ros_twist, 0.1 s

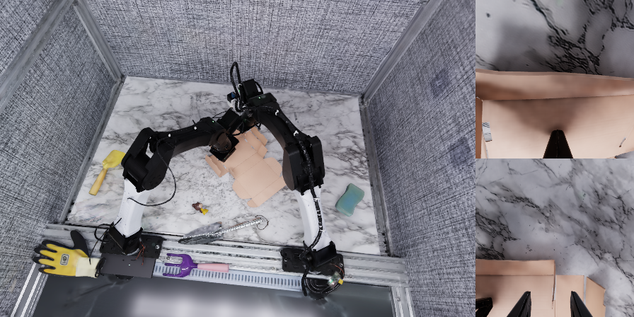R 476 -26 79, 28 28 -92, 69 -72 -1, 34. L 382 13 15, 20 -20 -96, 76 -59 28, 0. Camera -106 -50 915, 46 3 -89, 9 -100 2

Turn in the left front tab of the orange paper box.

right_twist: {linear: {x: 0.004, y: 0.001, z: -0.025}, angular: {x: 0.00, y: 0.00, z: 0.00}}
right_gripper: {position: 0.036}
left_twist: {linear: {x: 0.000, y: 0.000, z: 0.000}, angular: {x: -0.01, y: -0.03, z: 0.00}}
left_gripper: {position: 0.000}
